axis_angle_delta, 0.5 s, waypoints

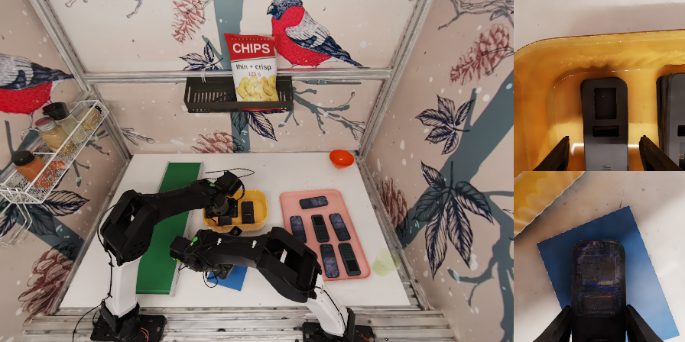R 197 41 43, 37 -17 -91, -55 -83 -6, 46. L 384 73 45, 35 2 -94, 9 -100 1, 62. Camera -131 -86 847, 68 4 -74, 4 -100 -1

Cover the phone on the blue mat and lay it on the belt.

right position: -0.3 -0.5 -1.8; rotation: -0.98 0.19 -0.04 3.6; gripper: 3.5
left position: -0.1 0.0 -1.1; rotation: 0.67 0.74 0.00 0.7; gripper: 6.1
